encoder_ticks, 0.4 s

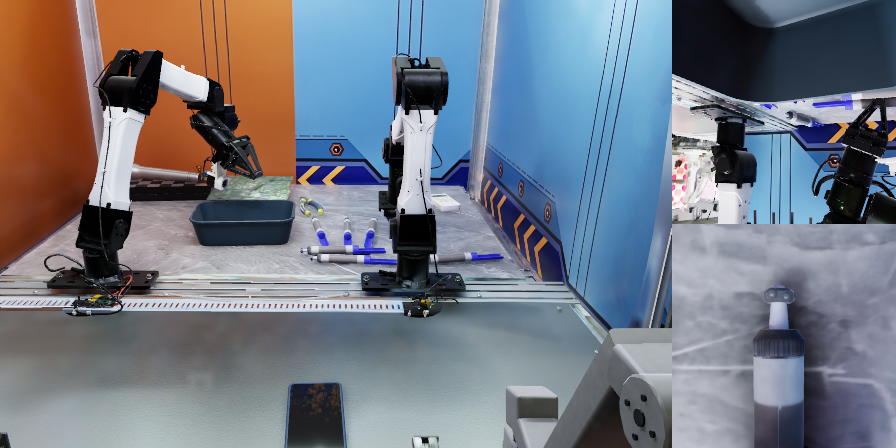R joints 0 91 41 -20 2 2, 317 -308 18, 37 -2 -93, -4 -100 1, 18. L joints -23 113 93 -73 52 -87, 290 44 162, -32 -71 -63, 92 -40 -2, 24. Camera -976 -165 491, 94 1 -34, 1 -100 0
2051,3080,2520,1824,2068,2068,18,1792,3338,3107,1215,2642,1055,24

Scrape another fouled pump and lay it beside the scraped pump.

2035,2982,2605,1662,2039,2000,0,1792,3338,3107,1215,2642,1055,0
